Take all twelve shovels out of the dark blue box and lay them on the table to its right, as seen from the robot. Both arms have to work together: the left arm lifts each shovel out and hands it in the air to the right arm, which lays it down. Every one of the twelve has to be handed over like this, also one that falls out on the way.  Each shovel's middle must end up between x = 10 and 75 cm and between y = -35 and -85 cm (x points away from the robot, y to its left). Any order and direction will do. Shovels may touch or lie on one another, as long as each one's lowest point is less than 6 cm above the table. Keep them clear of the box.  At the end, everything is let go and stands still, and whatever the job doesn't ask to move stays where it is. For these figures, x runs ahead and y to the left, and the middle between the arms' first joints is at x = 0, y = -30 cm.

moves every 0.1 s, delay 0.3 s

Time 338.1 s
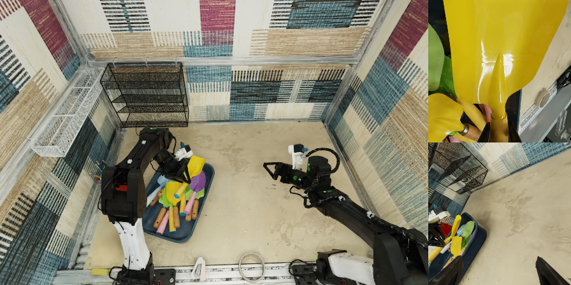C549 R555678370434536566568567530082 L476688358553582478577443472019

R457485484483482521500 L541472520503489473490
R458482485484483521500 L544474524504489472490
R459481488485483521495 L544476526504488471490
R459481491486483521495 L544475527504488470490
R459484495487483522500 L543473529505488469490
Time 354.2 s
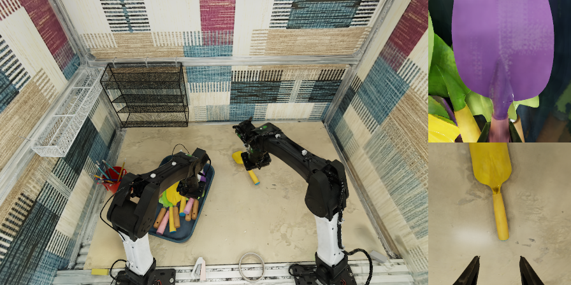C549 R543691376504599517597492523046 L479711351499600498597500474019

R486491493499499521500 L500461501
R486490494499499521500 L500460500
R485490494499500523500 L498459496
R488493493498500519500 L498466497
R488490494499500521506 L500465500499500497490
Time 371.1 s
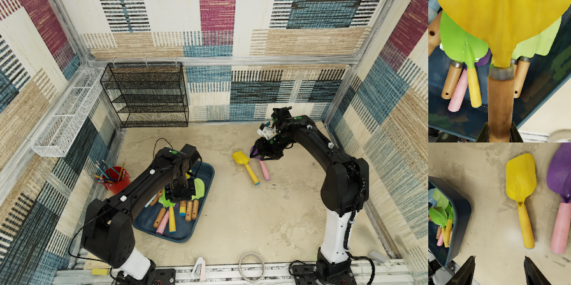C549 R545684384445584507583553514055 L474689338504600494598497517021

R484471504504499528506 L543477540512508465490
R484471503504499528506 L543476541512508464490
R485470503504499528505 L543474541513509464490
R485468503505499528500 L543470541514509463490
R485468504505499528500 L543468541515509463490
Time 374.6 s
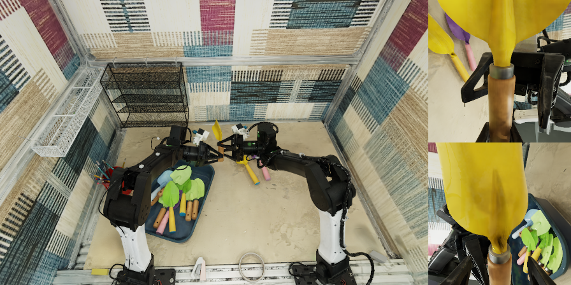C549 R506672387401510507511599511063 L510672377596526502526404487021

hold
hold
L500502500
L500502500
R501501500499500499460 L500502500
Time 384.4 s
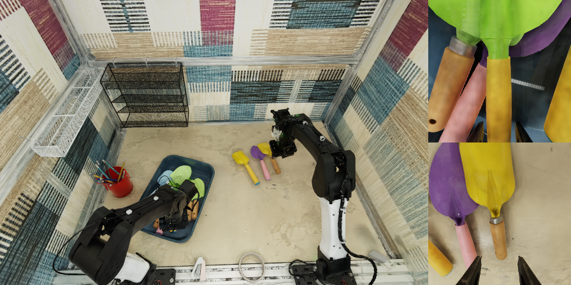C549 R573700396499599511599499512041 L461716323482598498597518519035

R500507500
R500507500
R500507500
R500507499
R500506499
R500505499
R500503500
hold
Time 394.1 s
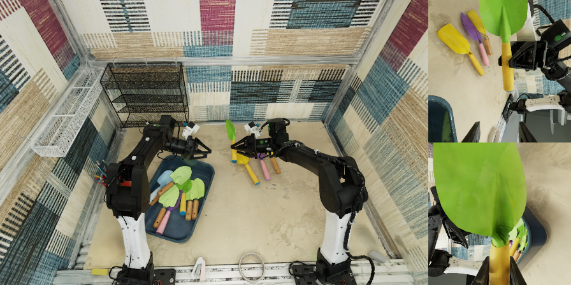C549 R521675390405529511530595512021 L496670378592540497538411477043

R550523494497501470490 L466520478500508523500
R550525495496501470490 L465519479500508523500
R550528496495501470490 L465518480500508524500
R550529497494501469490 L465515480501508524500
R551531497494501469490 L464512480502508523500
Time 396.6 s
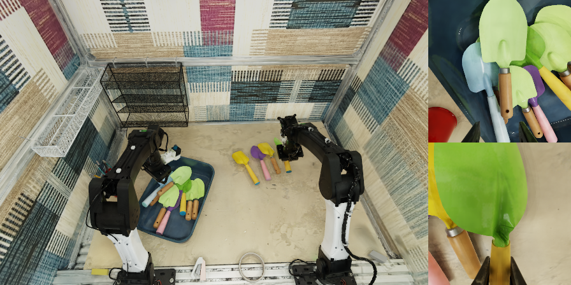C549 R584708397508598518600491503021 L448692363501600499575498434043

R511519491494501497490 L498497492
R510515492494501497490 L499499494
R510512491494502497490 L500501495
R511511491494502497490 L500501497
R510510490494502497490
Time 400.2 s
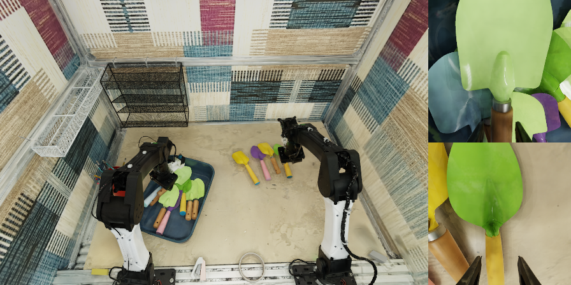C549 R587710395512599512599488503041 L452709363500600498580499440035

R496473496 L500502500
R496475496
R496478496
R497481496
R497483496
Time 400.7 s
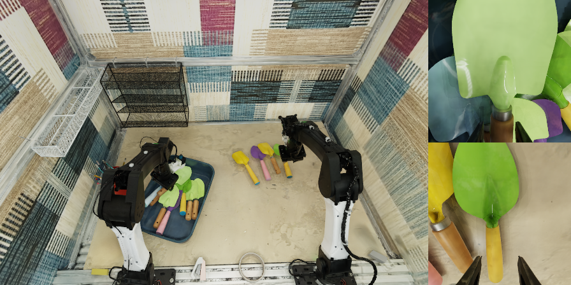C549 R587707395512599512599488503041 L452711364500600498580499441035

R497483497
R497483497
R497485498
R498491498
hold
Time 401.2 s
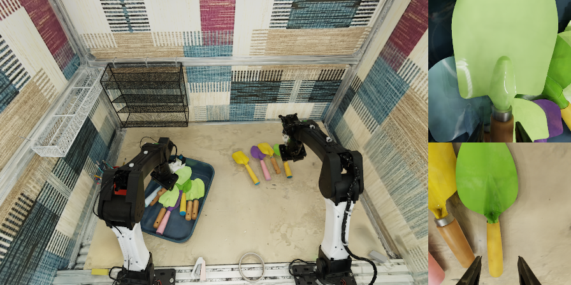C549 R587705394512599512599488503041 L452711364500600498580499441035

R501504499
R501504499
R501504500
R500504499
R500504500
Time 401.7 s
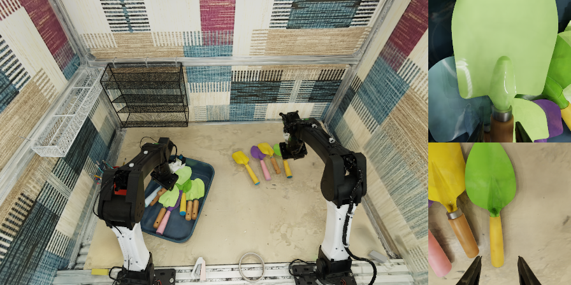C549 R586701394511598515599488502041 L452711364500600498580499441035

R500504500
R500504500
R500504500
R500504500
R497492497499500503500 L500500500500500500464
R493481495499500505500 L500501500500500500464
R486476492500500510500 L500501500500500500478
R480472490501500515500 L500501500500500500478
R475474486502500519500 L499497498500500500478
R471474484503500521500 L498494496
R470477482503500523506 L498484494
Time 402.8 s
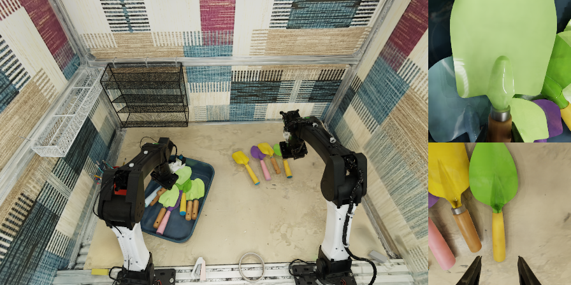C549 R585699393508599513600491502041 L452711364500600498580499441022

R468480483502500524506 L498475491
R467482485503500524505 L498461491
R467481487504500524500 L499447495
R475483492504500519500 L499451501504500499490
R474481493504499519500 L500448503505500499490
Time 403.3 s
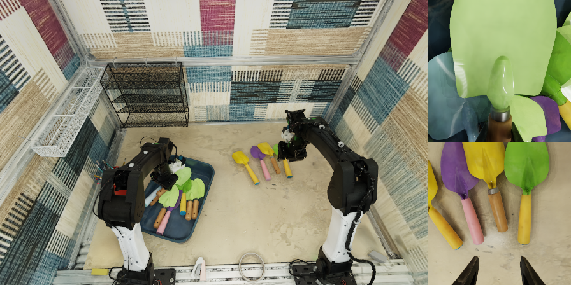C549 R576693386487598513599513502047 L452710362500600495580498441022

R472480493505499521500 L499447498
R469480488504499523500 L503446499502499497490
R468478486504499524500 L507446500502498495490
R466475488505499525506 L516457499500496489490
R465475488506499526506 L525467499498494483490
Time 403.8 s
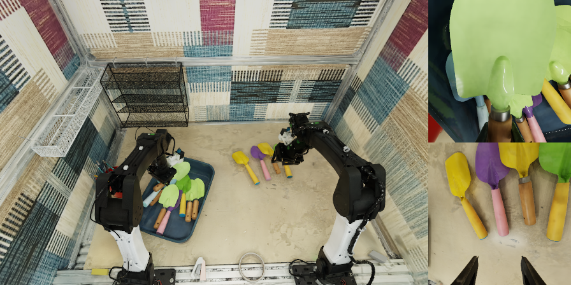C549 R567690381467593514594533501048 L452697362500600495580498441022

R464475488506499526505 L534477501496493478490
R463474488506498526500 L539484504494491474490
R463473490506498526500 L542486506494490472490
R464472490506498526500 L543484507495490471490
R465472489506498526500 L544481509496489471490
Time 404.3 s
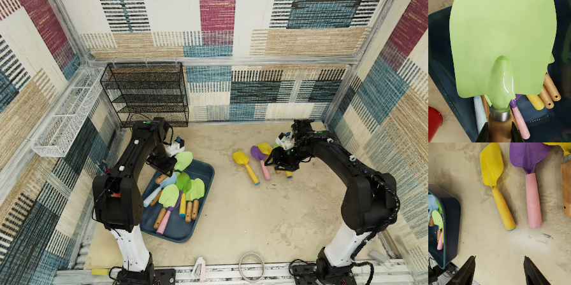C549 R558686374445582516583555500055 L458685364513599495582487444022

R466471489506498527500 L544479511497489470490
R466470489507498527506 L545479512497489470490
R466469489507498527506 L546479514498490469490
R466468489507498527505 L547478516499490469490
R466467490508498527500 L546479516498490469490
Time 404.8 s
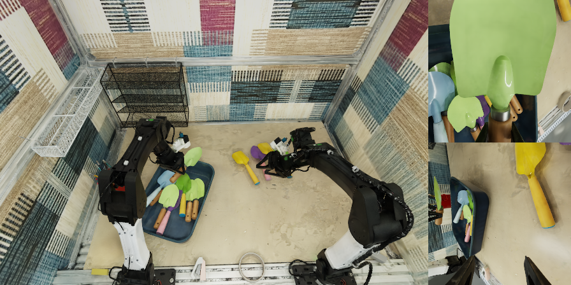C549 R547683368427566517567575500057 L471683366541591490580459457022

R467467492508498527500 L547480514497490469490
R468467494509498527500 L547481514497491468490
R468467498509498527500 L547480514498491468490
R468467501510498527500 L546476516499491468490
R467468505511498527500 L546472517500491468490
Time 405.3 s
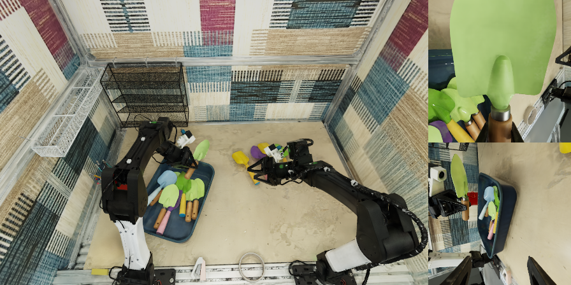C549 R536680362413545519545589499063 L485680369567574492569434471022

R467472508510498526500 L546465519502491467490
R465479509509498520500 L545460519504491467490
R463479509509498514500 L543453520506491466490
R463478509510499509500 L531450518509494473490
R467478512510500507500 L520450515511498480490
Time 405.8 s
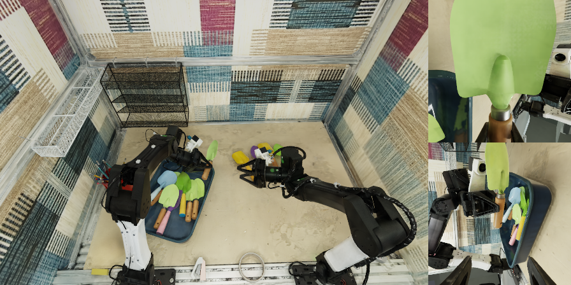C549 R524677362404520520521598500063 L500684372586551497551414491022

R472480513509501506500 L511451512513500486490
R482485511507502504500 L507456506513502489490
R485488509506501503500 L504462502511503491490
R487488508506501503500 L503466500510503493490
R486489508506500503500 L502472499509503494490
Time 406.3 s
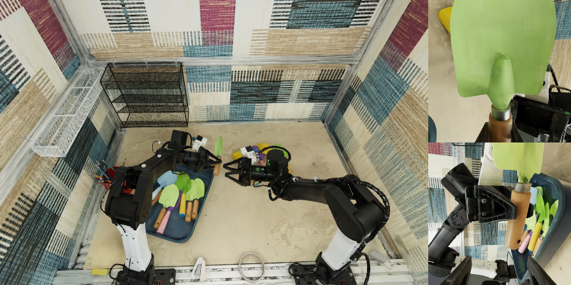C549 R511676364402513518513599503063 L508681377594534506534406497022

R487491506506500503500 L502481500507502496490
R487491506506500503500 L501491501504501498490
R488490506506500503500
R488488506506500503500 L500502501
R489488506506500503500 L500502501
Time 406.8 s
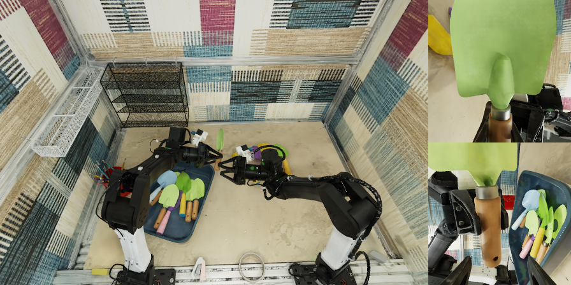C549 R506676365403513519513599503063 L509672377596526506527404488022

R492489505506500503500 L500502501
R494490504505499503500 L500502501
R496491503505499503500 L499502501
R496490503505499503500 L499502501
R497489503506499503500 L500502501
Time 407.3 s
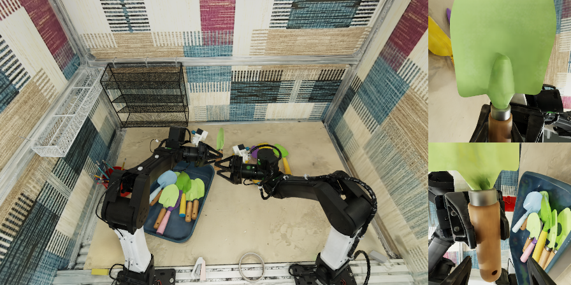C549 R504676366403512520513599504063 L509672377596526506526404488022

R497489503506499503500
R497490502505499503500 L500502501
R498493501504499502500 L499502501
R499496501503500501500 L499502501
hold
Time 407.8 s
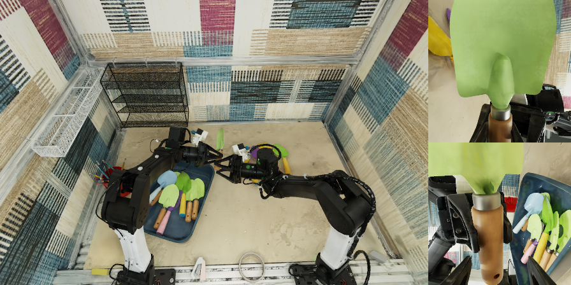C549 R503675367403511520512599505063 L509672377596526506526404488022

hold
hold
hold
hold
hold
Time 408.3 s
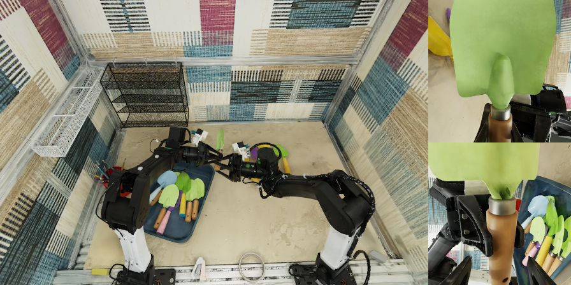C549 R503673367403509521511599508063 L509672377596526506526404488022

hold
R500501500499500500460
R500501499499500500460
R500501499499500500460
R500500499500500500476
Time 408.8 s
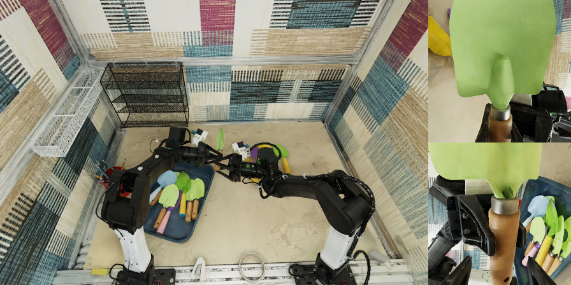C549 R503673367403509520511599509054 L509672377596526506527404488022

R500500499500500500478
R500500499500500500478
R500500499500500500479
L500500500500500500522
L500500500500500500522
L500500500500500500520
hold
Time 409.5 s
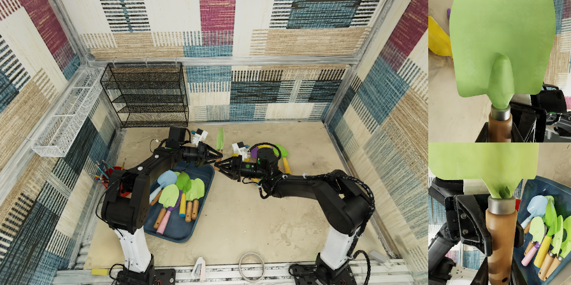C549 R503673367403509521511599508022 L509672377596526506527404488023

hold
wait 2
R516500499500500499490 L489498499500500501500
R530500498499500497490 L478495498
R542503499499500491490 L472496494499500505500
R548499503500500486490 L470497490498500507500
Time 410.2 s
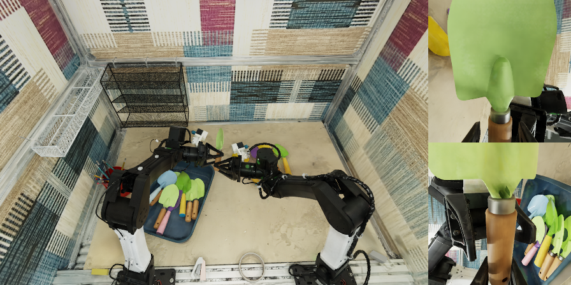C549 R502674367402509520511599508022 L509672377596526506527405487043

R546500503501499481490 L476500482497501511500
R544508502499498477490 L480503478496500514500
R530509499498497482490 L486503480497500512500
R532513498497497480490 L485504481497499514500
R536515498496497478490 L483506482497498516500
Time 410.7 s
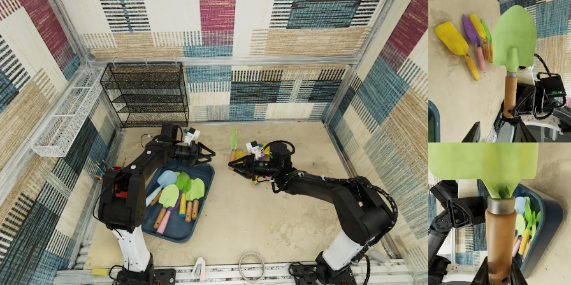C549 R518676369406524524525597505022 L501672377594534507534407488043

R529508498497497482490 L485504485497498513500
R535507502498498481490 L484504484497498515500
R539513500497499478490 L483505483497498516500
R532511499497499482490 L486504486497498513500
R536515501496499480490 L485504484497498515500
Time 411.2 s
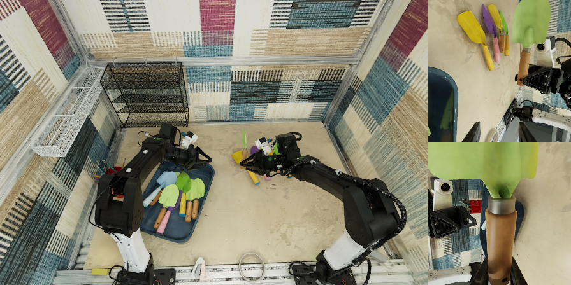C549 R530680372414546522548588502022 L497675371587549506549413491043

R539520501494499477490 L484506482497498517500
R532517501494499481490 L487504484497498514500
R537516501494500480490 L485504483497498515500
R540517500494500478490 L485505482497498516500
R533513500494500482490 L488504483497499513500
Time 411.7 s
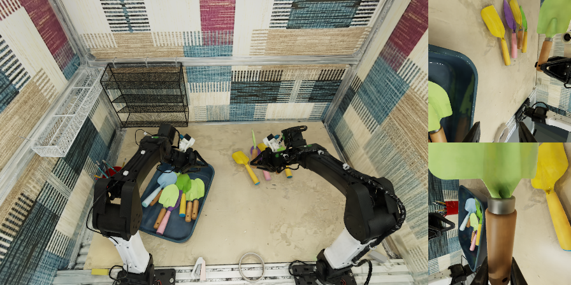C549 R542683375427565522567575501022 L492678368577563506564423494043

R538514501494500480490 L487504482497499515500
R541516501493500477490 L485506481496498517500
R534513500494500482490 L488505483497498514500
R538514500494501480490 L486504482497498515500
R543515499493501478490 L484505481496497517500
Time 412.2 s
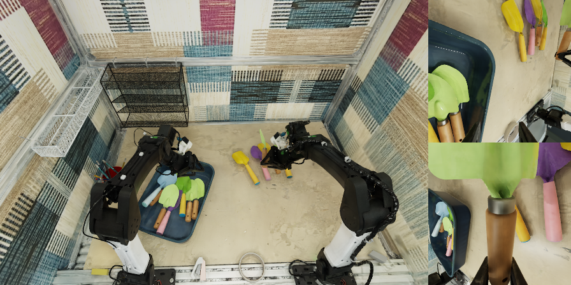C549 R554688378444581520582557498022 L487681364566575506575434496043

R535511500494501482490 L486505482495497514500
R539512502494501480490 L485507481495497515500
R543513500493501478490 L482508480495496517500
R536510499494501482490 L485506482495496514500
R540511500494501480490 L484507479495496516500
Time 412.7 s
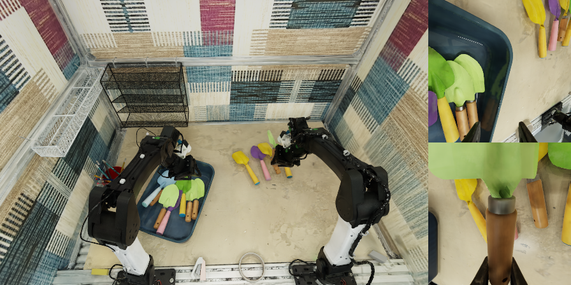C549 R566693381465592519593536495022 L484683361552585505585448497043

R544512500493501477490 L481509478494496518500
R536509500494501481490 L484508479494496515500
R540511500493502479490 L482509477494496516500
R545511499493502477490 L479510476494495518500
R538508500494502481490 L482509478494496515500
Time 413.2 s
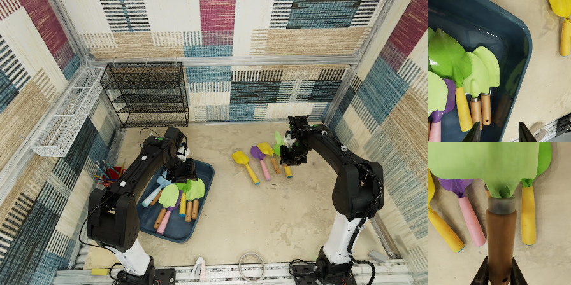C549 R578697384487598516599514494022 L480685357537593504593463499043

R542510500494503480490 L480510476494495517500
R543511500493503479490 L479511475494495518500
R536508500494502482490 L481510477494495516500
R532513498494502484490 L480510476494495517500
R526515496495502487490 L479509477494495517500
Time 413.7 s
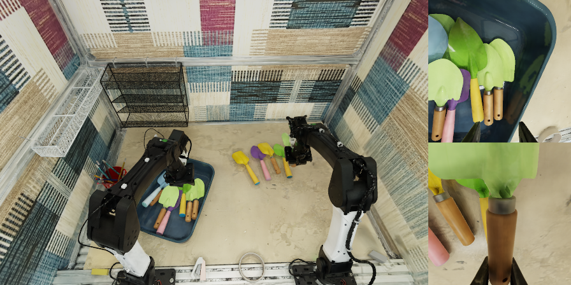C549 R590701387510599513599491493022 L477687354522598503598478501043

R523516497496502489490 L479510477494496517500
R519519495496502491490 L482507480495496513500
R515520492495502494490 L485505483496496509500
R512519491495502495490 L487504485496497507500
R510517491495502497490 L489503485496497505500
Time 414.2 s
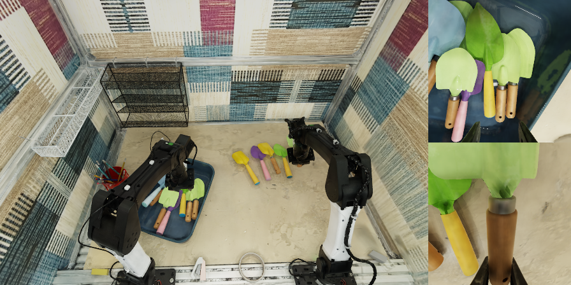C549 R598706389524596512597476492022 L473690350507600501600493503043

R510515491495502497490 L490502486496497505500
R509515491495502497490 L491502486496498504500
R509515490495502497490 L492501488496498504500
R509515490495502497490 L495500492498499503500
R509512489495502497490 L497500495
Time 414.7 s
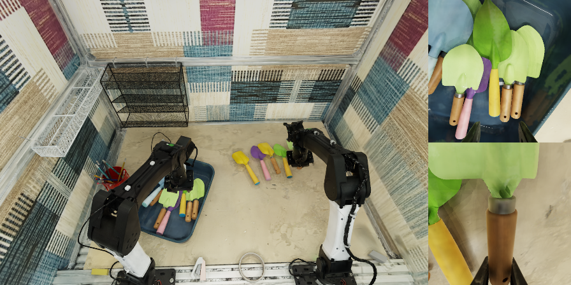C549 R599711390527596512596474492022 L471691349503600500600497505043

R509509490495502497490 L499501498
R509507490495502497490
R508506489495502497490
R508506489494502497490
R508506488494502498490
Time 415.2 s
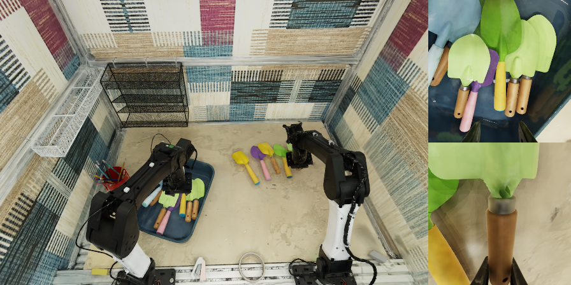C549 R599713390527596512596474492022 L470691346499600498600501506043

R507506489495501498490
R506503491496501499490
R503501494497501499490
R501500497
hold
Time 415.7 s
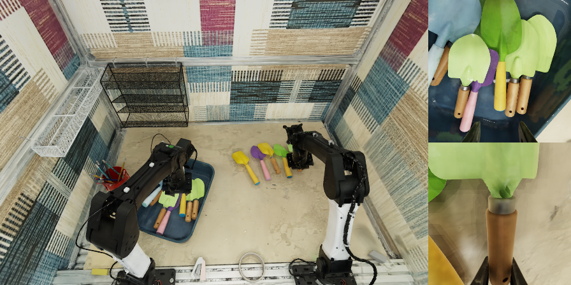C549 R601714389529595509596472492022 L470691346499600498600501506043

R499499502
R499498502
R499498503
R499498503
R499498503
